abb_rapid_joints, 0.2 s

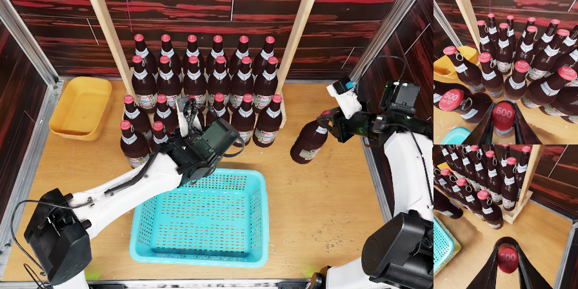R joints -18 94 84 -44 -39 -41, 422 -330 241, 61 46 -64, 59 -81 -1, 29. L joints -50 109 91 -36 -53 -49, 401 42 219, 83 26 -49, 30 -95 2, 29. Camera -7 -12 867, 48 -4 -88, -1 -100 3
T_ROB_R: MoveAbsJ [-18.3,94.1,83.6,-44.0,-38.7,-40.9], vmax, fine, tool0;
T_ROB_R: g_MoveTo 28.7;
T_ROB_L: MoveAbsJ [-49.7,108.7,90.6,-35.8,-52.8,-49.5], vmax, fine, tool0;
T_ROB_L: g_MoveTo 28.7;

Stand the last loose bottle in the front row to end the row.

T_ROB_R: MoveAbsJ [-18.1,92.9,84.8,-45.2,-37.2,-40.0], vmax, fine, tool0;
T_ROB_R: g_MoveTo 0.0;
T_ROB_L: MoveAbsJ [-49.6,109.0,90.6,-36.9,-51.8,-49.9], vmax, fine, tool0;
T_ROB_L: g_MoveTo 0.0;
